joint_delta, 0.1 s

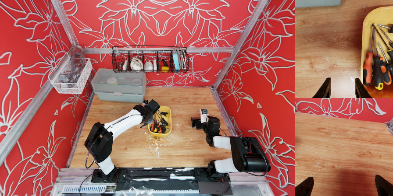R joints 0 82 17 40 -7 -6, 357 -300 79, 91 8 -42, 12 -99 6, 93. L joints -42 96 76 -51 -23 -34, 321 102 134, 48 9 -87, -5 -99 -13, 38. Camera -142 77 892, 65 0 -76, -1 -100 0

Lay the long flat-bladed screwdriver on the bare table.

L459606656327542440499
